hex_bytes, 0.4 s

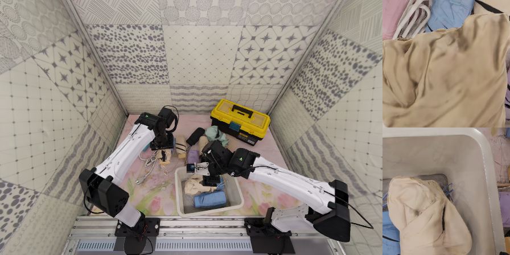R 49 614 227, -48 87 12, -4 -16 99, 73. L -132 595 357, -2 98 20, 99 0 11, 55. Camera 800, 0 77 63, 100 -1 0

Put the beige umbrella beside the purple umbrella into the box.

7A7AAC7C95AB7B8DAD33D7FA7F77EC800800800D8D
